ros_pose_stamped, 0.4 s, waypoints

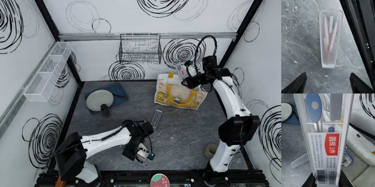R 465 -212 280, 52 45 -72, 59 -81 -8, 34. L 131 96 86, 0 1 -100, -86 50 1, 76. Camera -129 60 892, 64 -1 -77, -2 -100 0
right_pose: {position: {x: 0.4653, y: -0.2124, z: 0.2799}, orientation: {x: -0.887, y: -0.273, z: -0.341, w: 0.150}}
right_gripper: {position: 0.0338}
left_pose: {position: {x: 0.1314, y: 0.0957, z: 0.0861}, orientation: {x: -0.498, y: 0.867, z: 0.005, w: 0.002}}
left_gripper: {position: 0.0764}

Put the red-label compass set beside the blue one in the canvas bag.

right_pose: {position: {x: 0.5366, y: -0.2598, z: 0.2593}, orientation: {x: -0.761, y: -0.427, z: -0.481, w: 0.084}}
right_gripper: {position: 0.0000}
left_gripper: {position: 0.0768}
